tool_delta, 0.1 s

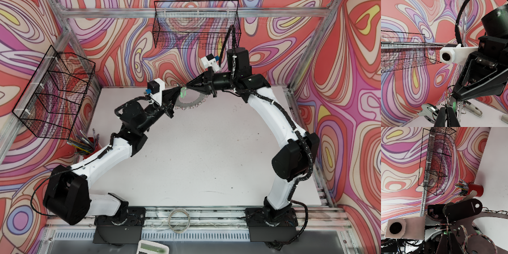R -12 543 549, -96 24 12, 26 95 19, 2. L -58 554 536, 70 -21 68, 69 -1 -72, 1. Camera 937, -2 83 56, 100 2 0

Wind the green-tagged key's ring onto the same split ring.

R498491493512487514498 L500506501491513498499
